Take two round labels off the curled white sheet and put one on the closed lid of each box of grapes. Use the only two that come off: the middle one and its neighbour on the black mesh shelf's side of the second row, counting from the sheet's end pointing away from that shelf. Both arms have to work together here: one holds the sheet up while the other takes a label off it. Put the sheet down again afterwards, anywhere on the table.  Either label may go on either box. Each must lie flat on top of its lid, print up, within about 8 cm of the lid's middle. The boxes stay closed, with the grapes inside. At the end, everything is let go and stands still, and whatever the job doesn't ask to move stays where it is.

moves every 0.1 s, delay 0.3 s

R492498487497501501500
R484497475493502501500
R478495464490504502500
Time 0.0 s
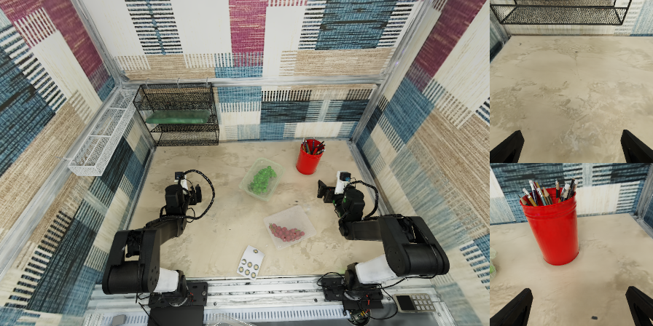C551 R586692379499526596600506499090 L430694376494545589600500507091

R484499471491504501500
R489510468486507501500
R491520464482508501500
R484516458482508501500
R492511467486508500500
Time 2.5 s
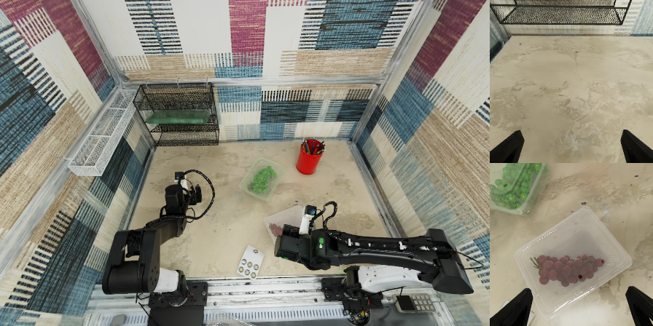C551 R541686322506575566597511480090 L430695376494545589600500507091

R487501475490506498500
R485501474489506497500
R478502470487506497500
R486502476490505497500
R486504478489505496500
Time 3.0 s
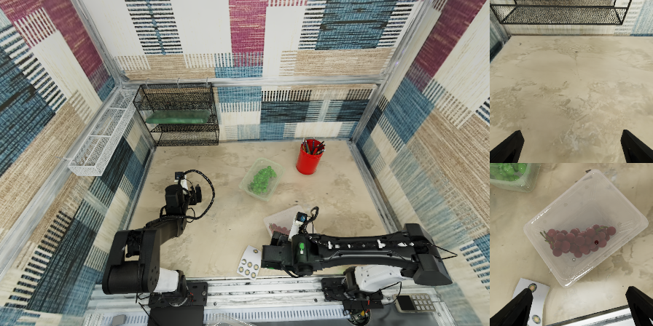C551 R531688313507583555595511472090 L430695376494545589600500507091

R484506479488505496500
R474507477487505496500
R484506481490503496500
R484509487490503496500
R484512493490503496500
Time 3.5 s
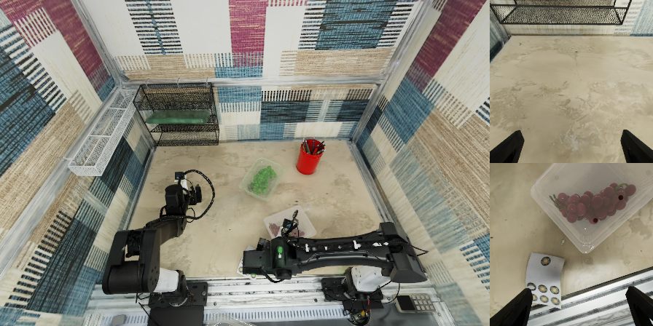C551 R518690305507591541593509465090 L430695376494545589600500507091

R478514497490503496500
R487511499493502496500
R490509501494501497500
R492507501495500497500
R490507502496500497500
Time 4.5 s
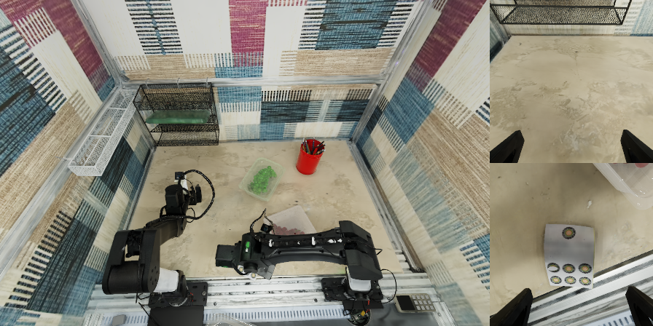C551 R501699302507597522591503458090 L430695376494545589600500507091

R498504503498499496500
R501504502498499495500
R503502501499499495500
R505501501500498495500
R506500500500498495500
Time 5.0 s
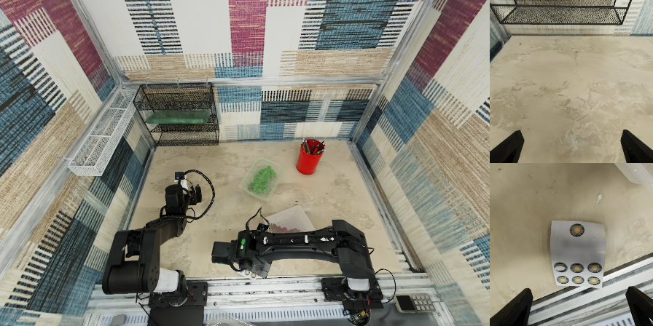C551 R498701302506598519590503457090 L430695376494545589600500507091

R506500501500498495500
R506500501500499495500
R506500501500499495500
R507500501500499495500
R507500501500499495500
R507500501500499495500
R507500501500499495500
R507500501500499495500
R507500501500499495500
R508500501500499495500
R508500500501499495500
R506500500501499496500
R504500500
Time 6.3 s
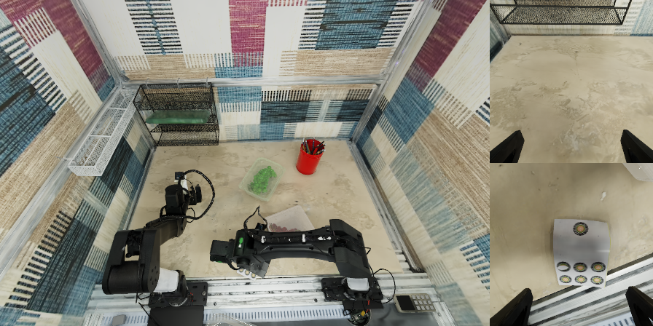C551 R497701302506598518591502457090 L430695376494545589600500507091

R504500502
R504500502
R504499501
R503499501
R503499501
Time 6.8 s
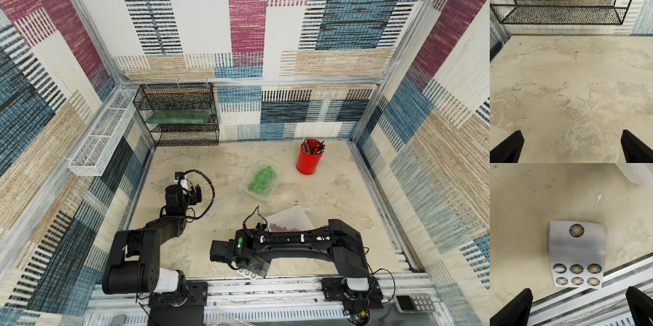C551 R498702302509598518591500458090 L430695376494545589600500507091

R503499502
R504500501
R504500501
R504500501
R503514501501498498500
R503528501501496498500
R503535501501496498500
R502536501501496499500
R498528502
R497522502
R498519502
R500520501
R502516501
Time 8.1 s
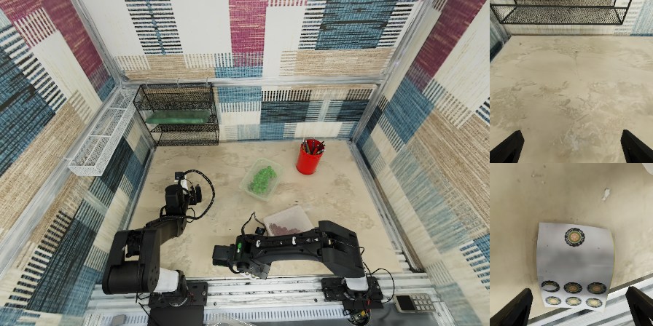C551 R499712302510598517592498461090 L430695376494545589600500507091

R503511501
R503506501501500499479
R503504501501500499479
R504504501501500498488
R504504501501500498495
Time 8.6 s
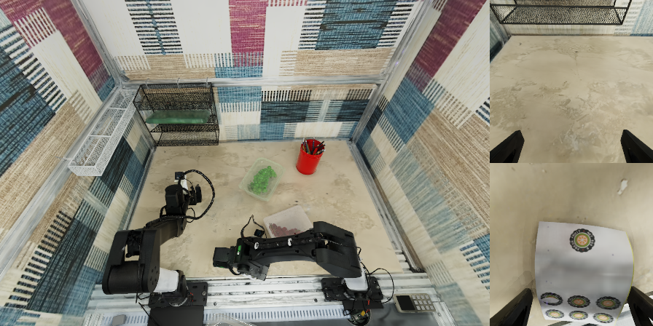C551 R498716302508598518592499462086 L430695376494545589600500507091

R504504501501500498495
R504504501501500498495
R504504501501500499505
R504503501
R500492503
R497480506
R485480515501502499500
R476486523501503498500
R480496522501502497500
R488508518501501495500
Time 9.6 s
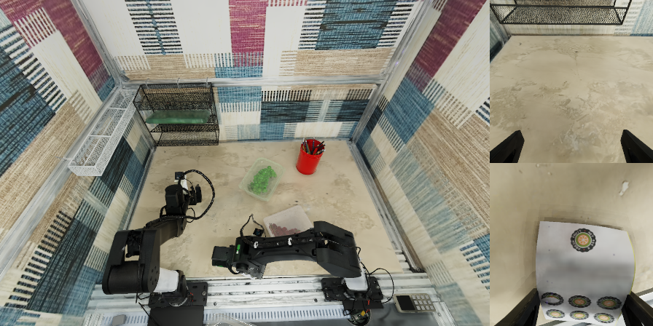C551 R496714303507598518592500462075 L430695376494545589600500507091

R492511514501501495500
R493513510501500496500
R495515507
R501510504
R500504503
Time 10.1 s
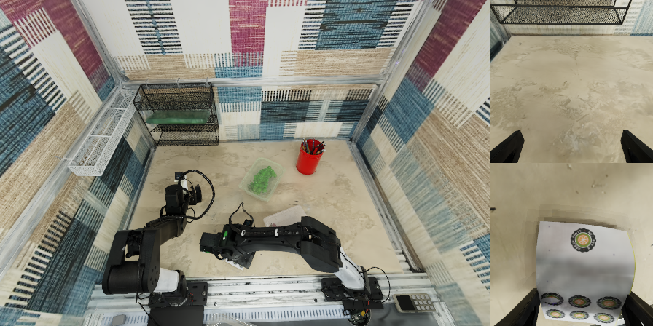C551 R486714311508598517591500458075 L430695376494545589600500507091

R500503503502500499515
R501503503502500499515
R500503503502500500510
R500501503
R500501503
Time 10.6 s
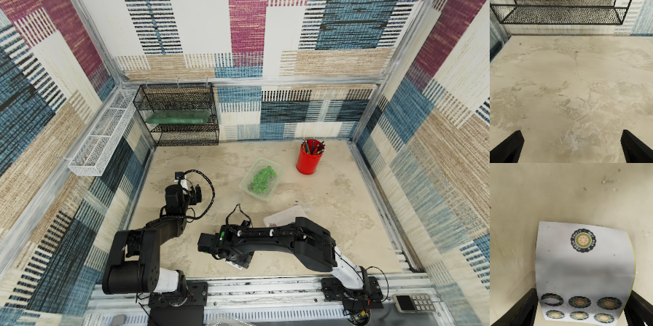C551 R486717311510598517591498458084 L430695376494545589600500507091

R501501503
R502490504497500501500
R503479504492500503500
R505476508485500507500
R506474510481499510500
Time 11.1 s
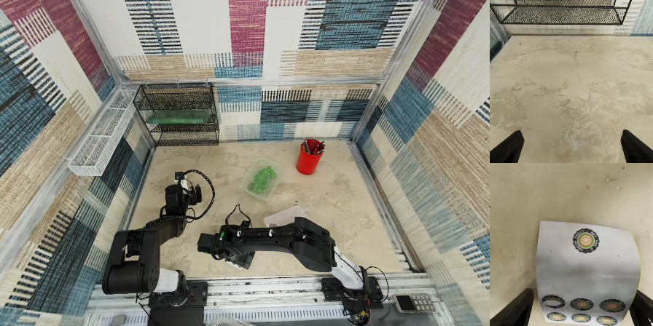C551 R485717312509598517591499458089 L430695376494545589600500507091

R506473511478499512500
R507474509477498513500
R507478504476496513500
R505480501478496513500
R503481497482496511500
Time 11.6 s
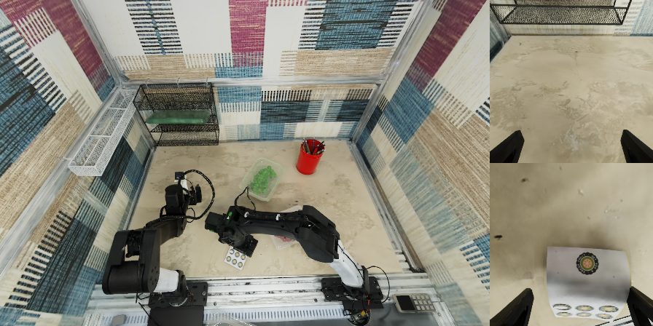C551 R487714319503600498589497455089 L430695376494545589600500507091

R501485494487496509500
R499489491491496507500
R499493492493497506500
R500497495494498505500
R501500497494499505500
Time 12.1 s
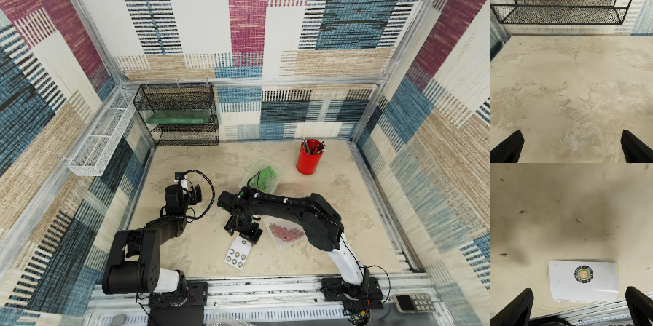C551 R490712323492597477590496456089 L430695376494545589600500507091

R502502498495499504500
R501501498496499504500
R499499497498499503500
R499499496498499502500
R499498496
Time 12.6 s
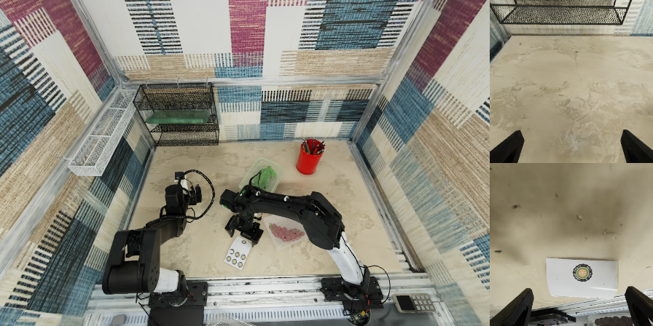C551 R490712323489595471590497457089 L430695376494545589600500507091

R499498496
R499498496
R499499496
R499499496
R500499497
R500499497
R500499497
R500499497
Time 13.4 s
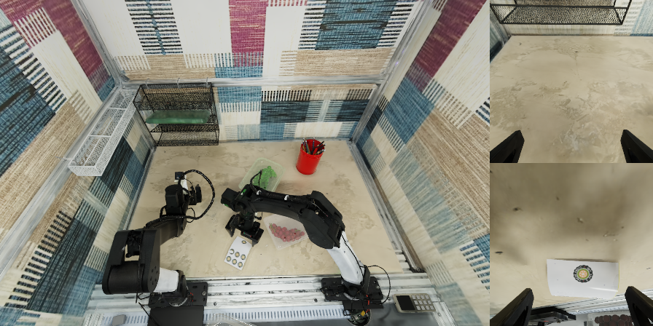C551 R490712323488594469591498458089 L430695376494545589600500507091

R500499497
R500499497
R500499498
hold
hold
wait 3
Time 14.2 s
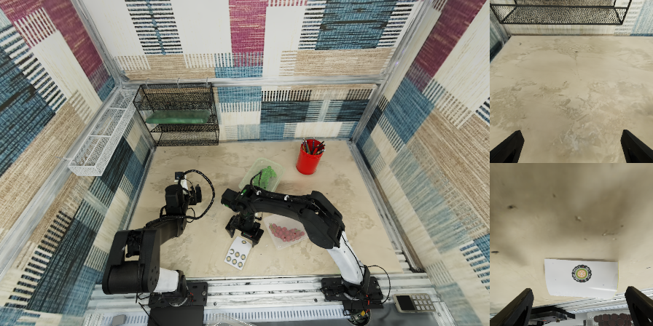C551 R491712322488594468591498458089 L430695376494545589600500507091

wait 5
R500501498
R500503497
R500503496
R499503498
R498503499
R498504500
R498504500
R497504500
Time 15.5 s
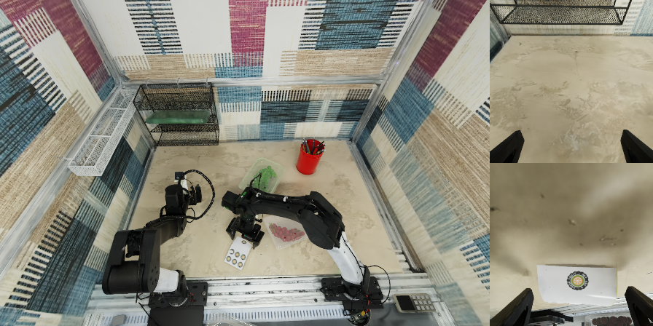C551 R491715321489594468591497458089 L430695376494545589600500507091

R497505500
R497506501
R498507500
R499508500
R500510500
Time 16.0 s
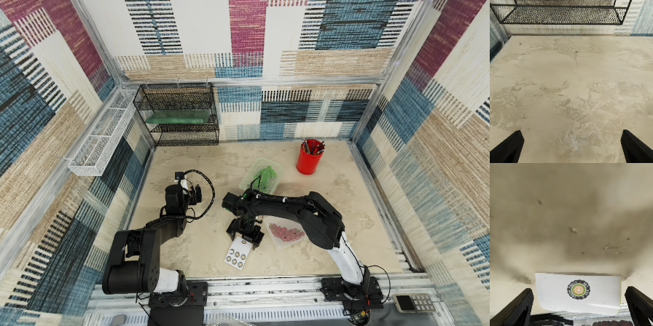C551 R491717321488594468591498459089 L430695376494545589600500507091

R500511500
R499511500
R499512500
R499513500
R501513499
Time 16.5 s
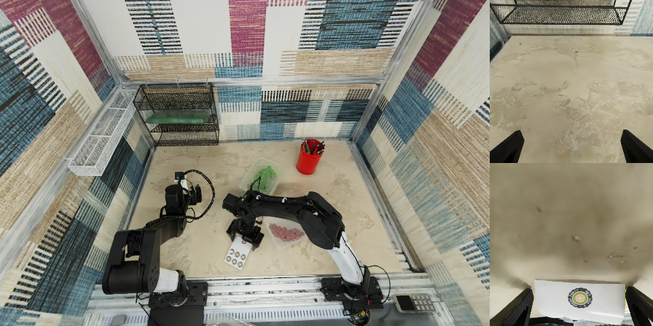C551 R491719321487594469591499459089 L430695376494545589600500507091

R501512499
R500500500500500500500
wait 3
R500500500500500500477
R500499500500500500477
R500499500500500500487 L507492489496499497460
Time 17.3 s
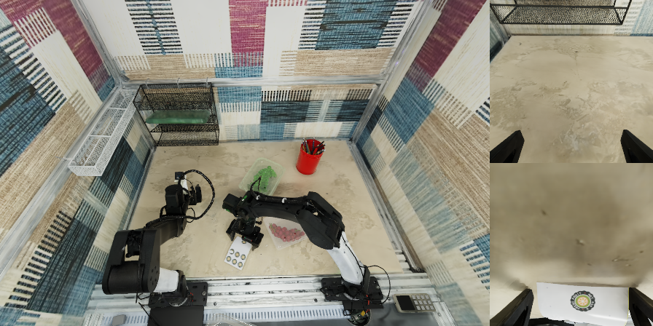C551 R490719321486594469591500459089 L430695376494545589600500507091

R500499500500500500490 L514485479491497494460
R500499500500500500490 L519477471488496492464
R500482499500500500491 L524471464484494490484
R500465499 L525475455478492489492
R500454499 L524485451475491489500
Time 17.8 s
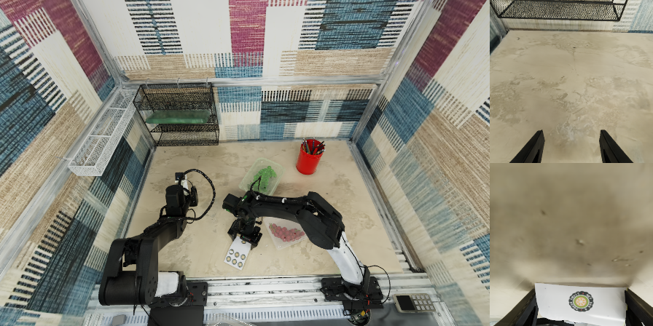C551 R490719321486594469591500459076 L433692373495548587600498507048

R498448499501501501490 L520493450474490490500
R500453498 L514501453474490492500
R509460497499504498490 L516503454475490492500
R516463498498507497490 L520498457477490492500
R520466499498509497490 L520495461480490493500
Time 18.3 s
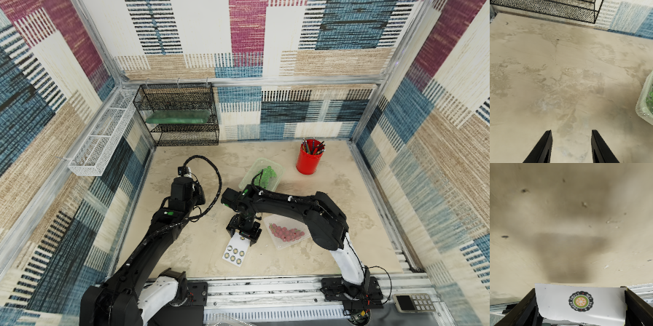C551 R489707322484594471591502459076 L446677361500562578598485512036

R527471504499514498490 L522497464481490493500
R534480507499518499490 L523501465481489494500
R539489508498520498490 L523503467481490494500
R537493511499521499490 L525502469482490494500
R532495512500521500490 L526502471483489494500
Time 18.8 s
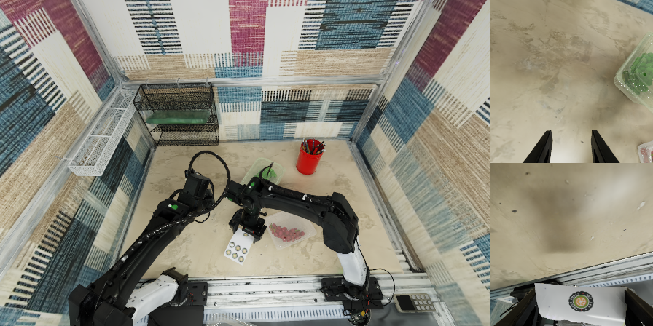C551 R495695320483594471589502454075 L458673349505578562595477521036

R531497512500521500490 L530503472483490494500
R531496512501521501490 L532503472483490494500
R531496514501522501490 L532502472482490493500
R532497513501521501490 L533502472483491492500
R520497511501515500490 L533501472482491492500
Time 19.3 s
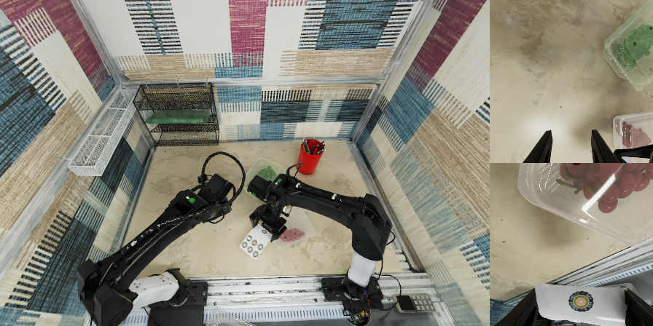C551 R510692322479594474577499436075 L471673340509588548591474531036

R508499508500510500490 L534502471482492493500
R500501506500506500490 L534501472482492493500
R499502505500504499490 L533504472483493493500
R500502504500503499490 L528505475485493494500
R500502504500503499490 L524506478486494496500
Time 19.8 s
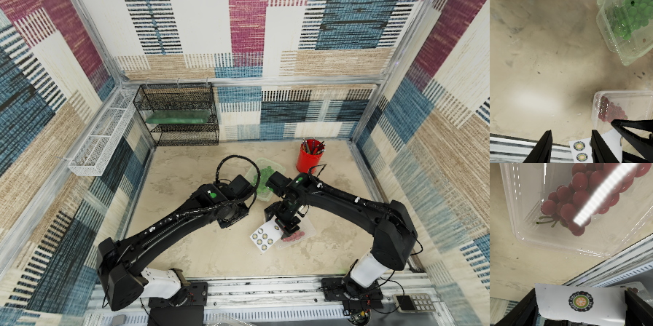C551 R521690325473594480562501422075 L488674331516594530585471544036

R500502504500503499490 L520504483488495497500
R500502504500503499490 L513502487492496498500
R500502504500503499490 L509504490494497499500
R500502504500503499490 L507506492495498500500
R500502503 L507508494496499500500
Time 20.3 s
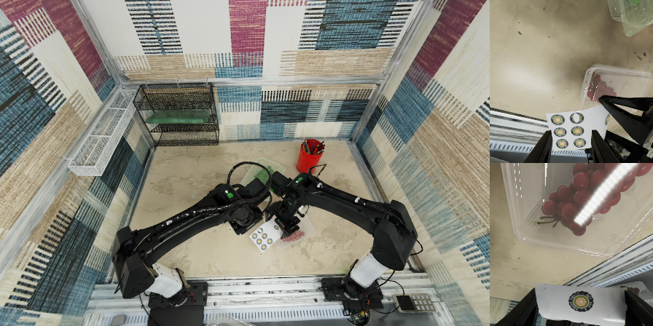C551 R520690325473594480562501421075 L500676325523596517580472554036

R500502503 L507510495496500500500
R500502502 L507510495497500500500
R500502502 L506511494497500501500
R500502502 L505513493496500502500
R501502502 L502512493496500502500
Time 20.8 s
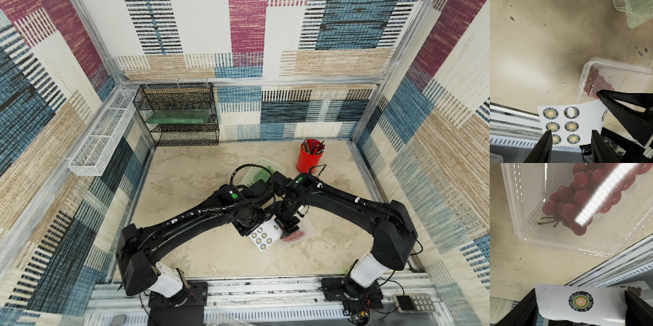C551 R520690325472594480560501420075 L503677324525596514577471556036

R501502501 L500510494497500503500
R501502501 L498508494497500503500
R500502501 L498507494498500503500
R501502502 L497507494498500503500
R501502502 L497506495498501503500
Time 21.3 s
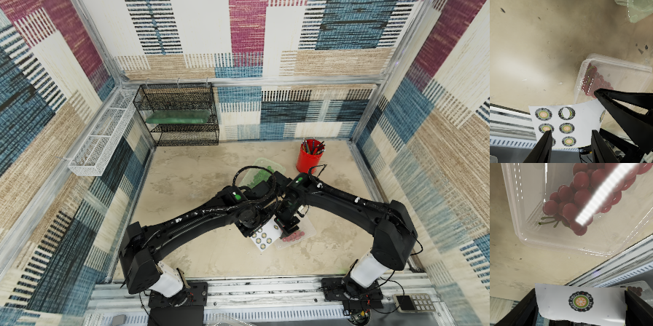C551 R520690326472594481560501420075 L505678324526596513577471557036

R501502501 L496507495498501503500
L496506495498501503500
R501502501 L496506495498500503500
R501502501 L496506495497500503500
R501502501 L496506495497500503500
R501502501 L496506495498501503500
R501502501 L496506495498501504500
L495506495498501504500
L495506495498500504500
L495506495498500504500
L495506495498500504500
L495506495498501504500
L495506495498501504500
L495506495498501503500
L495506495498500503500
L495506495498500503500
L496505495498500503500
L496504496498501503500
L496504496498501503500
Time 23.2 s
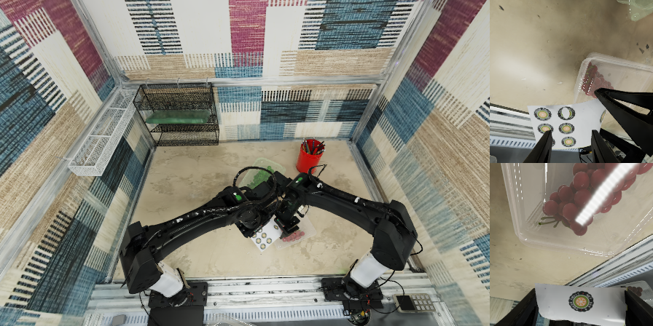C551 R520690326472594480560501420075 L506679323526596513577471557036

L496504496498501503500
L496504496498500503500
L497507495498500503500
L498509495
L498511495
L499512496
L501512497499500501500
L502511498
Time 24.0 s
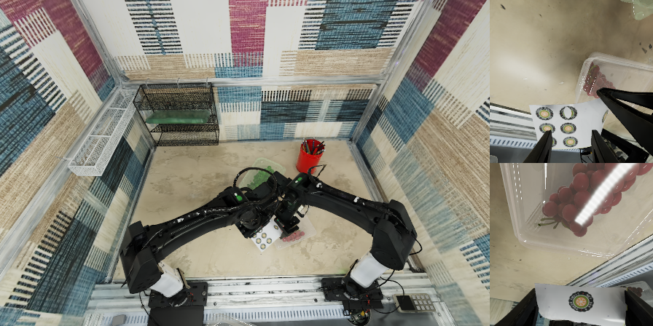C551 R520691326473594480560501420075 L506680323525596512577472558036

L503511498
L503510499
L503511499
L503511500
L502511500
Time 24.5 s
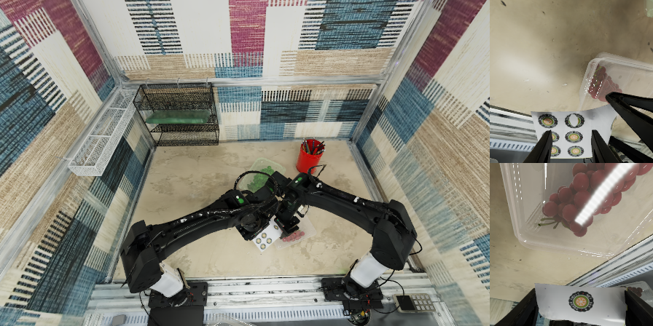C551 R520691326473594480560501420075 L506684322524596511577473558036

L503511500
L503511500
L503511500
L502511499
L502512499
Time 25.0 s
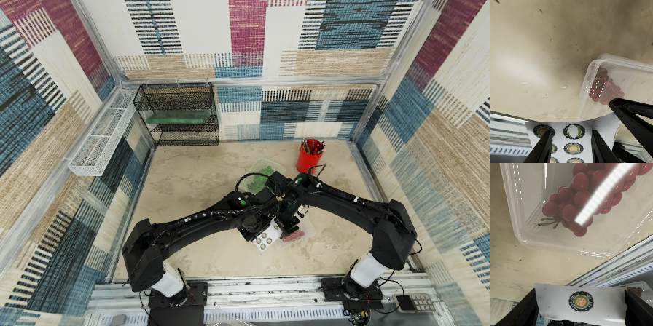C551 R520691326473594480560501420075 L507687323525596512577473558036

R498498499 L501510498
R498497499 L500509498
R497496499 L499508498
R497496499 L499508498
R497496499 L499508498
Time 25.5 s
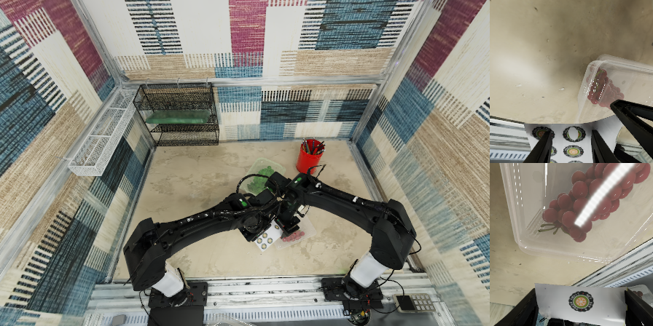C551 R521692326475595482560500420075 L508688323526596512577472558036

R497496499 L499508497
R496496498 L499508497
R496496498 L499508497
R496496499499500503490 L498508497
R496496499499500503490 L498508497
R496496499499500503490 L498507498
R495495499499500503490 L498507498
R495495499499500503490 L498506498
R495495499499500503490 L498506498
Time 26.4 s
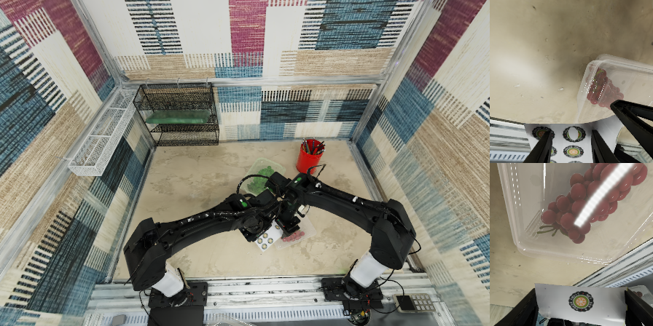C551 R522692326476595481560500420075 L508689323526596512577472558036

R495495499499500504490 L498505498
R495494499499500504490 L498505498
R495494498499499504490 L498505498
R495495499499499504490 L498505498
R495494499499500504490 L498505498
R495494498499500504490 L498505498
R495495498500499504490 L497505497
R494495498500499504490 L500500500500500500500
R494494499500500504490
R494494500500500504490
R494494500500500504490
R494494500500500504490 L500500500500500500476
R494494500500500504490 L500501500500500500476
R494494499500499504490 L500500501500500500487
R494494500500499504490 L499501500500500500493
R494494500500500504490 L499501500500500500493
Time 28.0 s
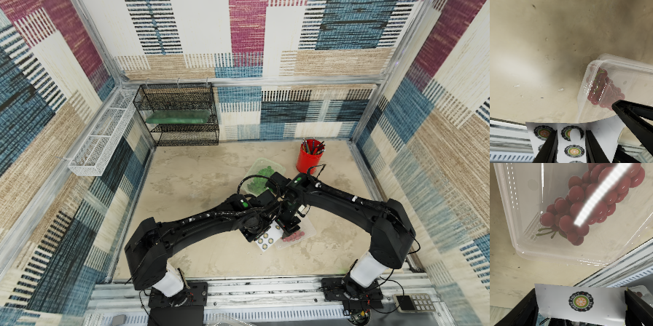C551 R522693326476595481559499420075 L508689323526596512577472558023

R494494500500500504490 L499501500500500500493
R494494499500500504490
R494494500500499504490
R494494499500499504490
R494494499500500504490
R494493499500500504490
R493493499500500504490
R493493499500499505490
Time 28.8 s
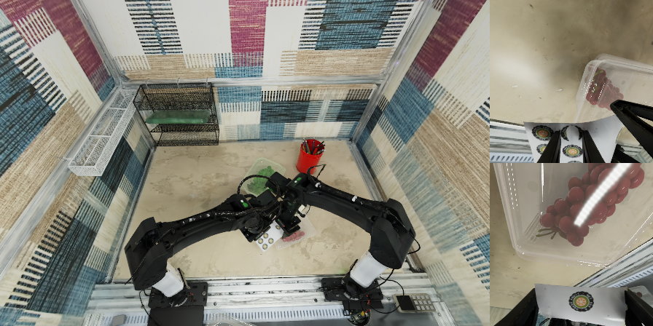C551 R522693326477595481559498419075 L509690323526596512577471557020

R493493499500499505490
R493493499500499505490
R493493499500500505490
R493493499500500505490
R493493499500500504490
R493493499500499504490
R493493499500499504490
R493493499500499504490
R493493499500500504490
R493493499500500504490
R494493499500500504490
R494493499500499504490
R494493499500499504490
R494493499500500504490
R494493499500500504490 L496489498
R494494499500500504490 L493479498
R494494500500499504490 L487474510500501501490
R496495501 L483471523
R499496502 L487471531503502497490
R501496503 L488476536504504497490
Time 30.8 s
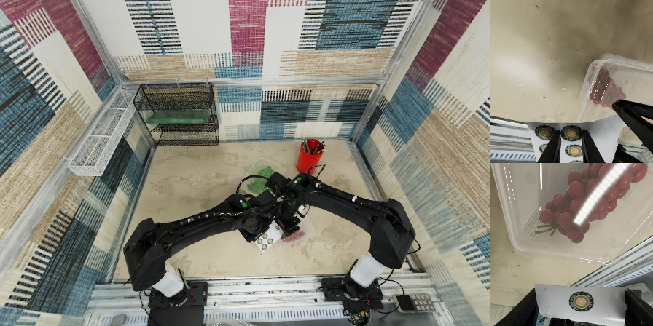C551 R522692326475595480559498420075 L508689322525596512577473558020

R501496504503500499490 L489480537504506497490
R502497504503500499490 L489482542505507497490
R502497504503500499490 L494486535505506498490
R502497503503500499490 L496488535505508498490
R502497503503500499490 L496488539505508498490
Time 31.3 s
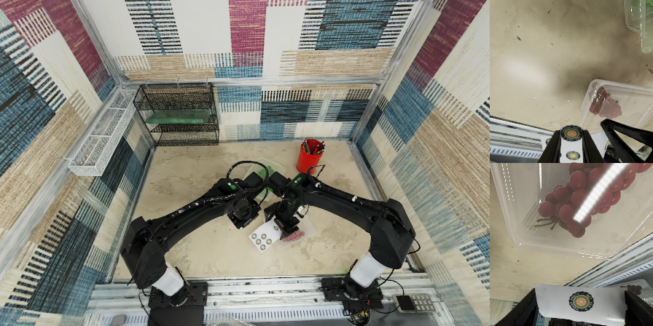C551 R520692325472594478560499420075 L497683333521597510577477560020

R502498503503500499490 L495488547506508497490
R502498503503500499490 L496489540506506497490
R502497503503500499490 L505490539507509498490
R503498503503500499490 L513491542508512499490
R503498503503500499490 L517491551510513499490
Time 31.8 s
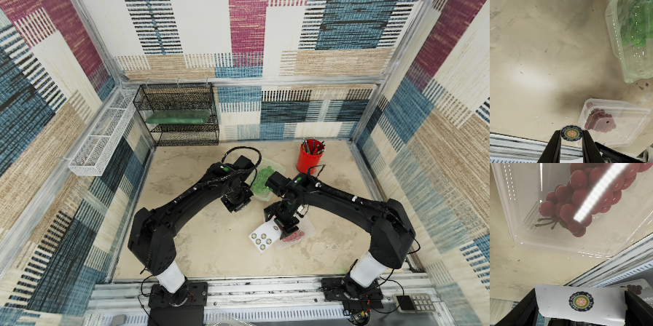C551 R520692325472593478560499420075 L491682346520597510579478557020

R503498503503500499490 L513493541509510499490
R503498503503500499490 L516493539510511500490
R503498503503500498490 L522493540511512501490
R503498503503500498490 L529494549514514502490
R503498503503500499490 L523496540512511502490
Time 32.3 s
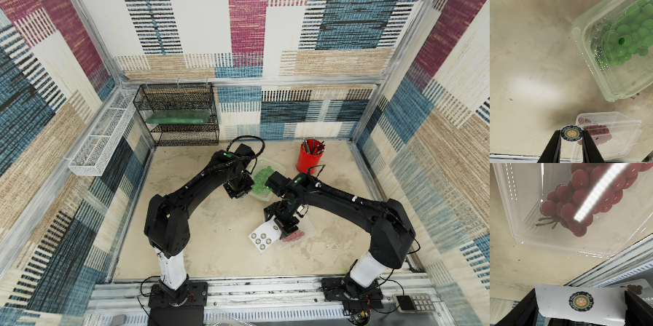C551 R520692325472593478560499420075 L493683359519597511585478548020

R503498502 L523496537512512503490
R503497502 L527495538512513503490
R503498502 L534494545514515503490
R503498503 L527496535512512503490
R503498503 L523504532510511503490
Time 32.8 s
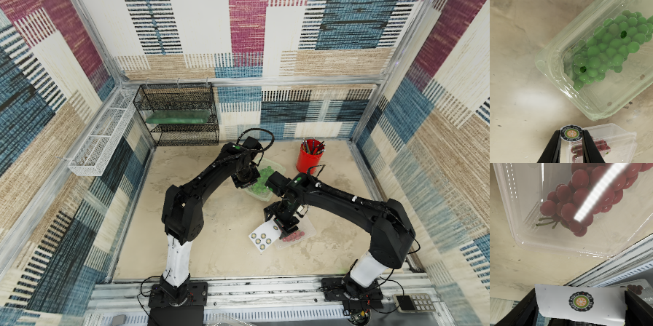C551 R520692325472593478560499420075 L500684371518597516591477535020

R503498503 L522509532509510503490
R503498502 L521506530509508501490
R503498503 L519514526508506501490
R503498502 L518518522507505501490
R502498502 L517513521508504499490
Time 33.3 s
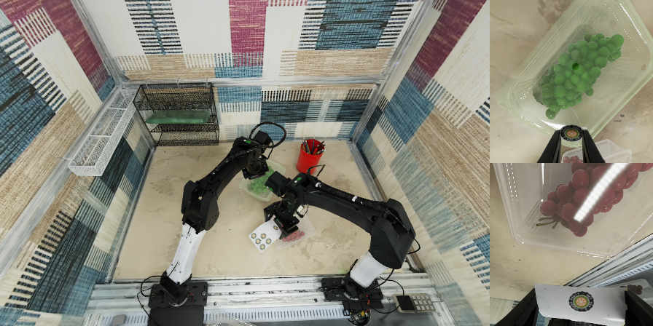C551 R520692325472593478560500420075 L508687383517596521595478522020

R502498502 L516508519508503498490
R502498502 L514500516508503497490
R502498502 L513500515508502497490
R502498502 L512500513507502498524
R502498502 L511500512507502498524
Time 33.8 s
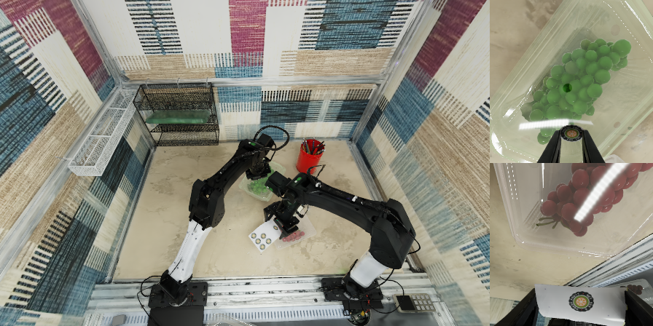C551 R520691325472593478560500420075 L510694386515597521596481519020

R502498501 L510501512506502499517
L504503509504501500500
L503503510504501500500
L503503510504501500500
L501490503503500499500
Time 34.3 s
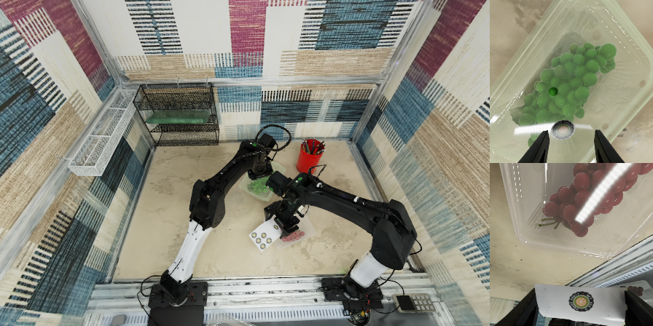C551 R520691326472594480559501420075 L513694388517596524596479517042

L498476497502499499500
L492467484501496498494
L487458472499493496494
L487455465500491494500
L490455466502490491500
L494463466502490490500
